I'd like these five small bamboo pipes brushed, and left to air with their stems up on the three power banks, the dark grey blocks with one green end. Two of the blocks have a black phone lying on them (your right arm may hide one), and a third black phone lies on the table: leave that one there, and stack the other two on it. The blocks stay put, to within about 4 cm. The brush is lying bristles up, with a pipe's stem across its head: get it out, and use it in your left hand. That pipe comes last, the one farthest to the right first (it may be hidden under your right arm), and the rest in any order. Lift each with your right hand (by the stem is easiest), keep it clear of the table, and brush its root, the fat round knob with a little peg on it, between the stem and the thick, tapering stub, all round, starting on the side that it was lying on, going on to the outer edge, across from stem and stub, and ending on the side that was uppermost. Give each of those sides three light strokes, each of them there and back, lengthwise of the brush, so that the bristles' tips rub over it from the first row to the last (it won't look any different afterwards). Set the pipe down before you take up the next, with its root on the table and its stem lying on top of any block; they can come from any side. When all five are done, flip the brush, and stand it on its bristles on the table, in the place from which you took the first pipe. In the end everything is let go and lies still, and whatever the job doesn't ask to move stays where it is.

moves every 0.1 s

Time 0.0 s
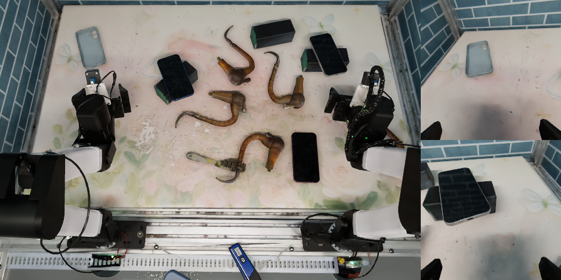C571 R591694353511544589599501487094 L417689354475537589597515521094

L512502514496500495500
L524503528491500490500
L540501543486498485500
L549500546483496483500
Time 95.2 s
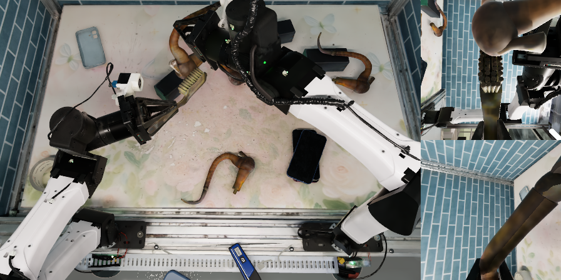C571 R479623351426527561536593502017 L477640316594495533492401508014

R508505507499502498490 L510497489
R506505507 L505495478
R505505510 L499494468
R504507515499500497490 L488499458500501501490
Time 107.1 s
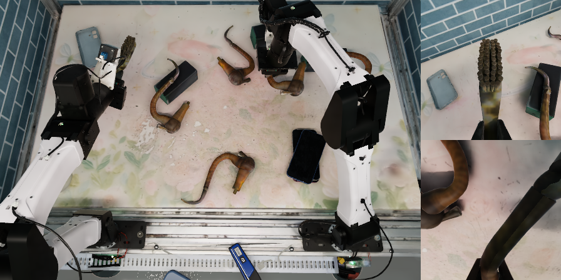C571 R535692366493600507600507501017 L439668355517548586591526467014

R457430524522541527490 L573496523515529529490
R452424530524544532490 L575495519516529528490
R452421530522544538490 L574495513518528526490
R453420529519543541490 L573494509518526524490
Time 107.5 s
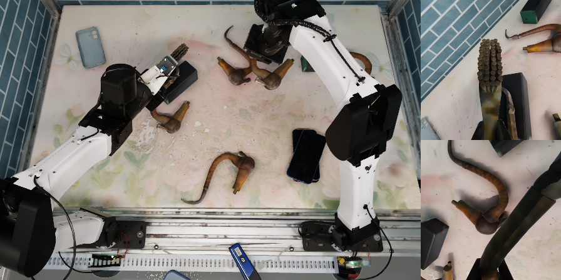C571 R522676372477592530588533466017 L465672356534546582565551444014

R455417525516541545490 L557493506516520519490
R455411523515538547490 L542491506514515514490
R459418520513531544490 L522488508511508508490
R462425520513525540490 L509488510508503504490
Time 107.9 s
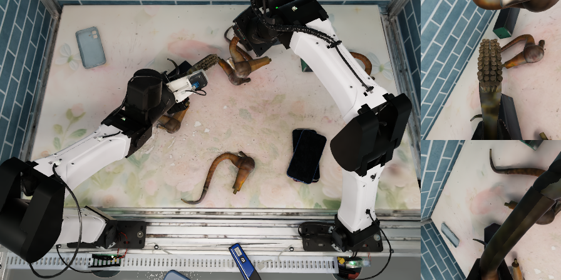C571 R510662377461578548555562444017 L478673354543543579546565440014

R471444519511517530490 L504488510505501502490
R478460518510511522490 L503490509504500501490
R486465514510506515490 L504491508
R491469511510504511490 L504492508
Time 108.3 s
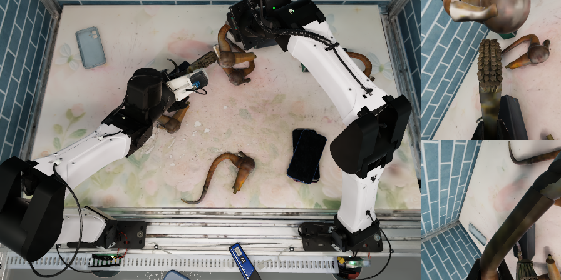C571 R505657380455570555538571440017 L478672356542541581546567442014

R492472508509502508490 L503494507
R493473507509501507490 L501497504
R494472507509501507490
R493472507509501506490
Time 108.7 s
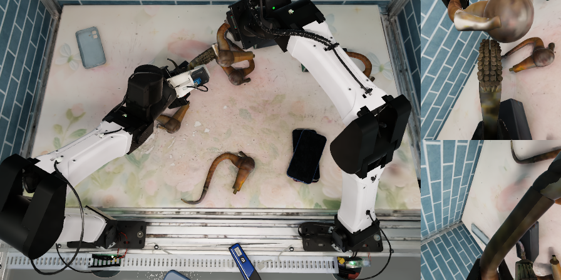C571 R505656381454569556535572440017 L479670357542540581546568443014

R494474506508500506490
R496477504507500505490
R498479503506500504490
R499483501505500502490
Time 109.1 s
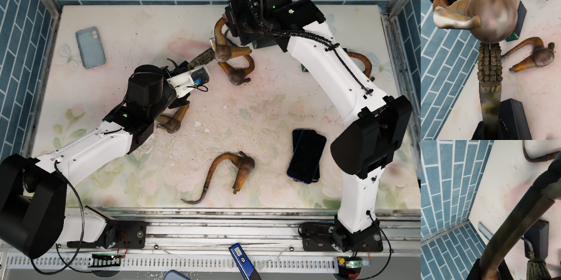C571 R503652382452565559533576444017 L479671357542540581546568443014

R500488500503500501490
R500495499
hold
R501502500
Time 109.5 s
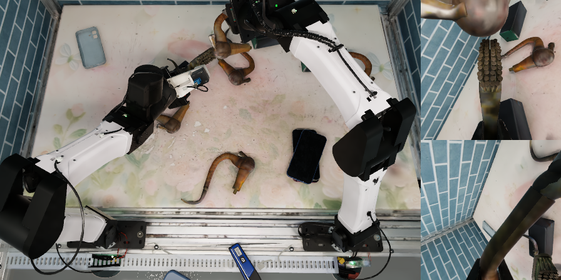C571 R503650382451563561532578445017 L479671357542540581546568443014

R501502500
R501502500
R501502500
R500502500
R500502500
R500502500
R500502500
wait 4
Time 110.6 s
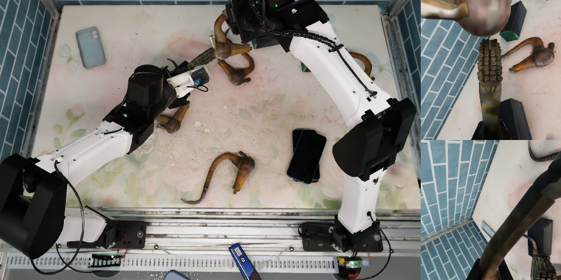C571 R503650382451563560532577445017 L479671357542540581546568443014

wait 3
R500502500
R500502500
R500502500 L502495498
R500502500 L504490495500501498490
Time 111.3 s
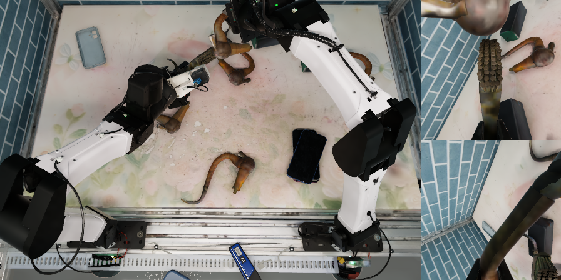C571 R503650382451563561532577445017 L479670357542540582546568443014

R500502500 L504487494
R500502500 L504487492
R500502500 L503487492
R500502500 L501488493
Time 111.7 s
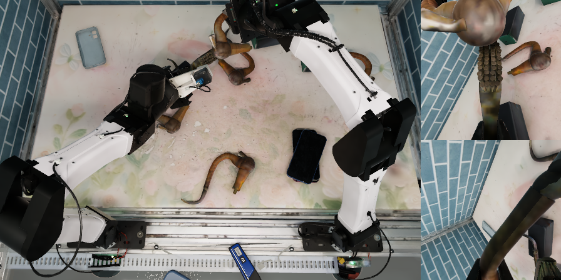C571 R503650382451563561532577445017 L481669356544540581545568442014

R495502497500499500490 L499490495
R489502494500498500490 L498492496
R477502485500495500490 L498492496
R468502479500493500490 L498491496
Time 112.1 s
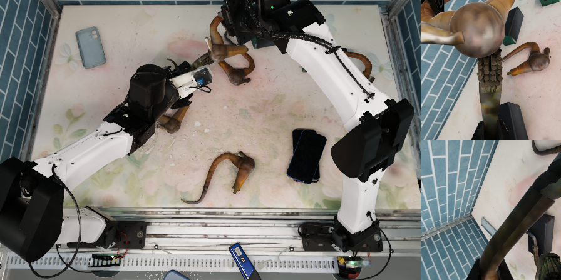C571 R499650379449563559534577446017 L481669355543540581545568442014

R469502479500493500490 L498491497
R475502482500494500490 L499491497
R494502496500499500490 L500495498
R509502507500502500490 L501497499
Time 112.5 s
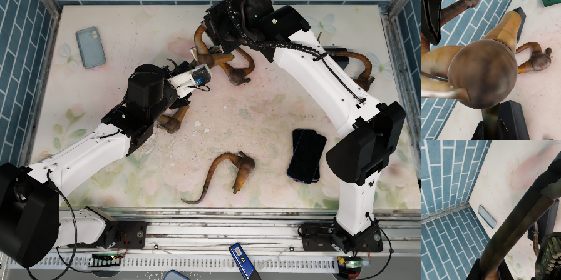C571 R491650373445563555537577449017 L480667355542540581547567443014

R525502518500506500490 L502498500
R536502525500509500490 L501498500
R538502526500509500490 L502498500
R532502522500508500490 L502497500
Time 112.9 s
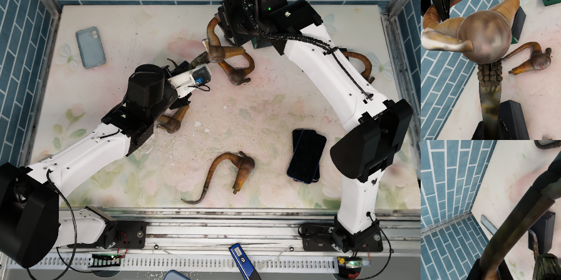C571 R500649380449563559533577446017 L480667355542540581547567443014

R512502508500503500490 L502497500
R495502498500499500490 L501498500
R478502486500495500490 L501498500
R467502479500493500490 L501498500
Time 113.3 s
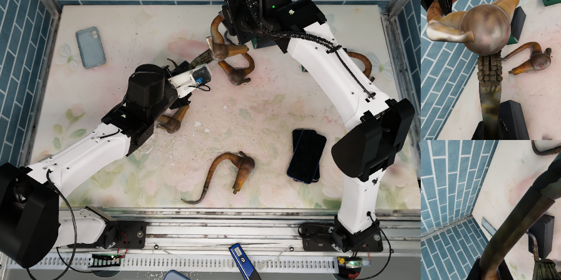C571 R499649379449563559534577446017 L480667355542540581547567443014

R467502478500493500490 L501498500
R473502482500494500490 L502497500
R494502496500499500490 L501497500
R510502508500503500490 L501497500
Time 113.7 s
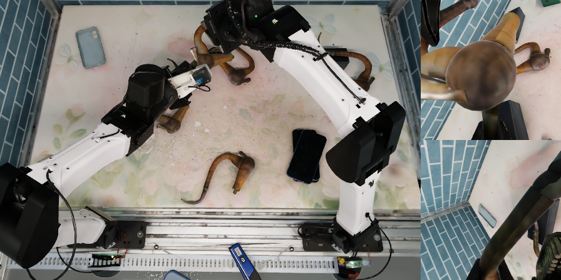C571 R490649373445563555537577449017 L480667355543540581546567442014

R525502518500507500490 L501497500
R537502526500509499490 L501497500
R539502528500510499490 L501497500
R535502524501509499490 L501498500
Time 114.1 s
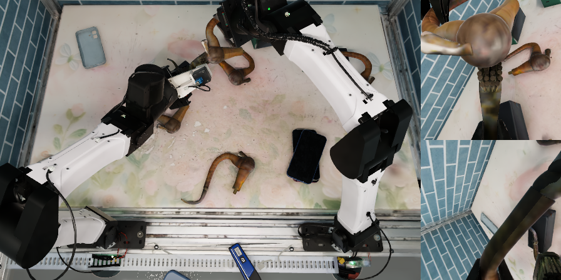C571 R499649379448563558533577446017 L480667355543540581547567442014

R515502511501505499490 L501498500
R498502500501501499490
R482502489501497499490
R469502481501494499490
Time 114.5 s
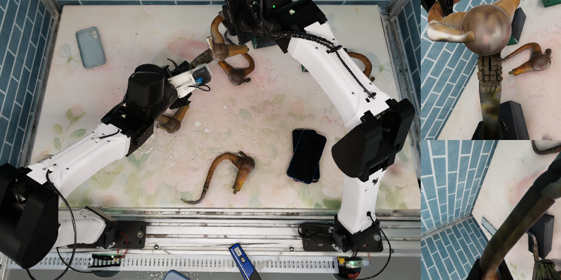C571 R499649379449563558534577446017 L480667355542540581547567443014

R467502479500493499490 L501498499
R473502482500494499490 L502498499
R493502497500499499490 L502499499
R510502509500503500490
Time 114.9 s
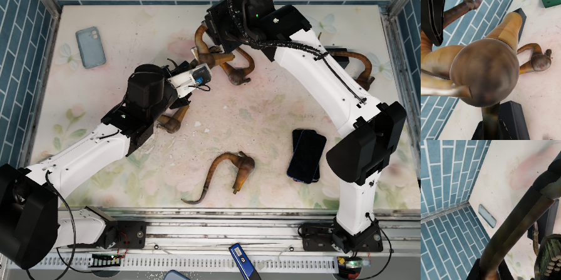C571 R491649373445563555537577449017 L480666355542540581547568443014

R524503519500507500490
R535503526500510500490
R539503528501511499490 L501500500
R536503526501510499490
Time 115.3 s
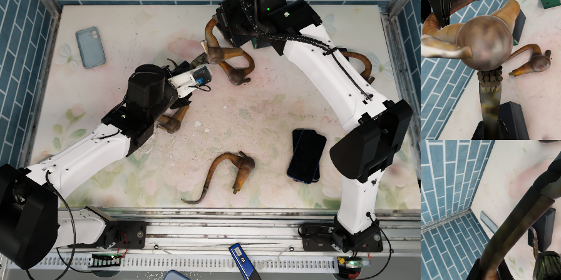C571 R499649378447563557534577446017 L481666354543539581547568443014

R521503514501504498490 L500503503500501497490
R508503505502498497490 L500507507500502494490
R494498494505485496490 L500518504493503486490
R486494487508474495490 L503529500486504477490
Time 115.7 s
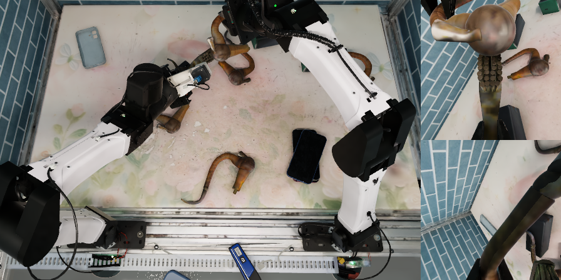C571 R500649379446562556538578450017 L481666355547537580550563441014

R476489482513463495490 L505538490476504470490
R468486479517456496490 L506547481468504466490
R463490478521452499490 L505553472460503466490
R461496475524449500490 L504556466454503466490
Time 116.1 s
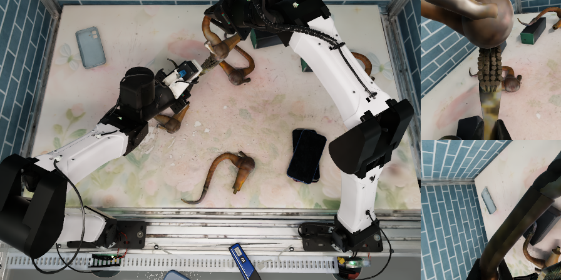C571 R491642374428555541554583484017 L485671351565535568562527427014

R463504471526449503490 L504551463451502467490
R465503470529449506490 L503546461449502468490
R470504467533451510490 L500541458446502470490
R473507465535451513490 L498538456444502471490
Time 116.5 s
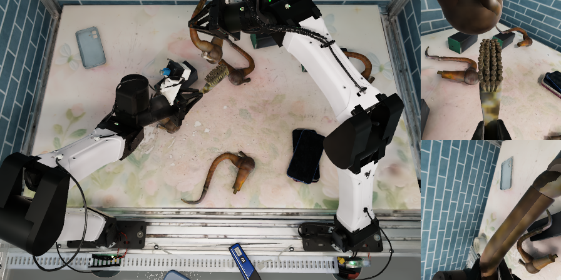C571 R483643366412544517547582532017 L487676341580535550559474424014

R481516463533455515490 L495533457445502475490
R487517462531458517490 L493529457447502477490
R494520465523468515490 L490523466456501484490
R500515469517476513490 L488521472464501489490
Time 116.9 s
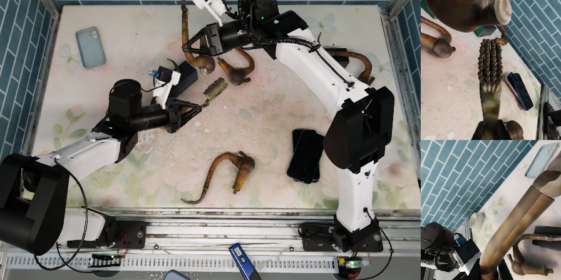C571 R479652357406533493522574564017 L486678333589532533546433441014

R504508475512484510490 L488518481474500495490
R506498478509489509490 L488519486480500498490
R507489482506492507490 L489521490483499501490
R507484484504494506490 L489521493486498502490
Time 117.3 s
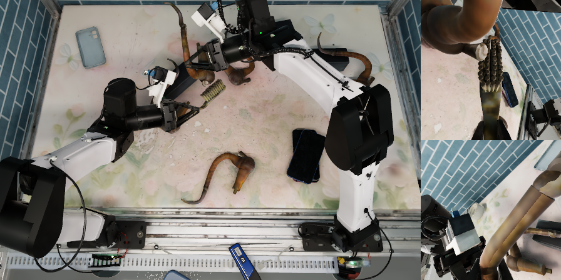C571 R479658353406530487513571569017 L485676331591530529541425448014

R506483488503495506490 L490521494488498503490
R505486489502496505490 L491520495490498503490
R505488490500497504490 L492519495490498503490
R505489491500497503490 L492519495491498503490
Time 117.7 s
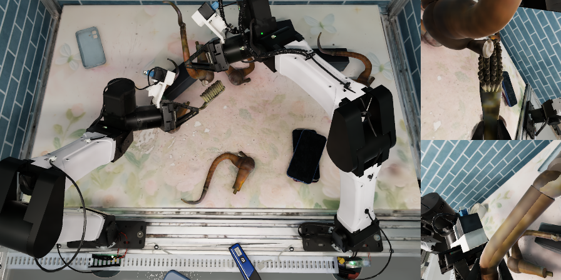C571 R480657352405529486510569572017 L485677331591530528541424450014

R505488491500497503490 L492519495491498503490
R505488491499497503490 L492519495491498503490
R504489492499498502490 L493519495491499503490
R503494495 L495517494493499503490
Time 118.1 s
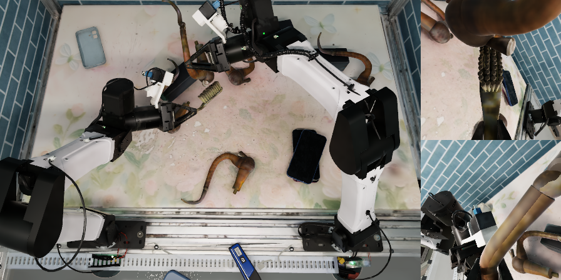C571 R480654350405526484507569572017 L483678331590532528542422453014

R502499498 L497514495495500502490
R501504500 L499511496497500502490
R501505501 L499509497
R501504502 L499507498
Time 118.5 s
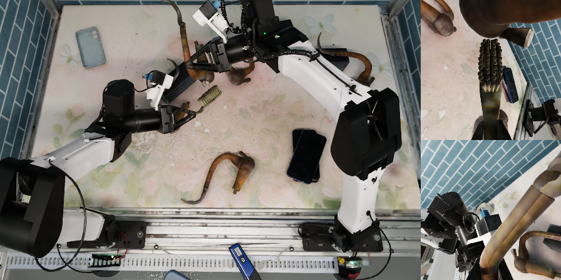C571 R480653349405526483506569572017 L483680330590534527543421456014

R500503502 L500505499
R500503501 L500503501
R500503501
R499503501
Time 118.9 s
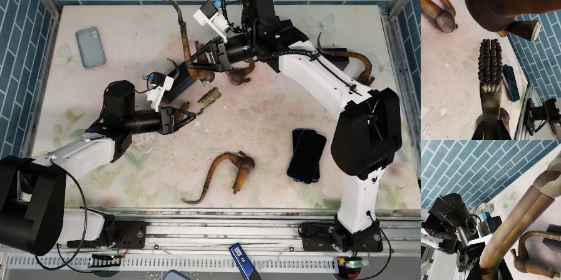C571 R481653350405526483506569572017 L483682329590535527544421457014

R499503501
R499503501
R499502501
R499502501
R499502501
R499502501
R499502501
R499502501
hold
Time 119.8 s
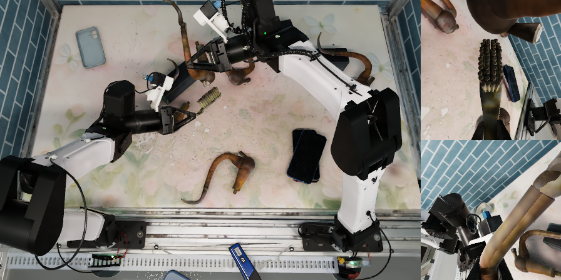C571 R481654349405526483507570571017 L483682330590535527544421457014

R500502501 L500493503501499499490
R500502501 L499488505501498499490
L497486507
L495484508
L495484508
L496485506
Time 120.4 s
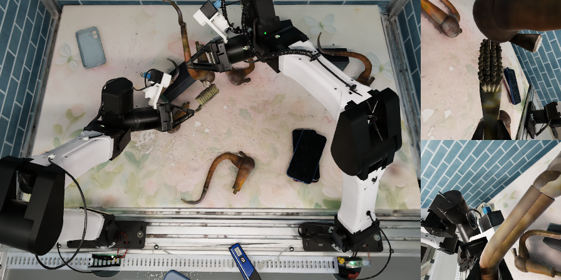C571 R481654349405526483507570571017 L482681332589536529545421458014

R496501497500499500490 L499487502
R491501492500497500490 L500487501
R483501481500494500490 L500487501
R474501471500492500490 L500487502502501498490
